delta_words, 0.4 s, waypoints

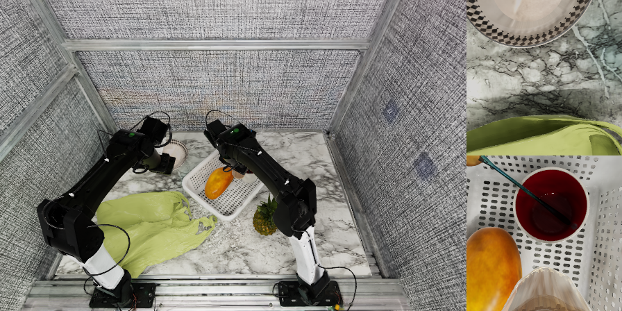R 22 667 511, 19 89 40, 84 6 -55, 50. L -280 662 496, -12 92 37, 98 17 -10, 88. Camera 868, 0 77 64, 100 0 0

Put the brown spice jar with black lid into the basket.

R right 6 down 64 near 5 tipnear 1 cw 7 tipright 3 close 42 L right 0 tipaway 0 open 1
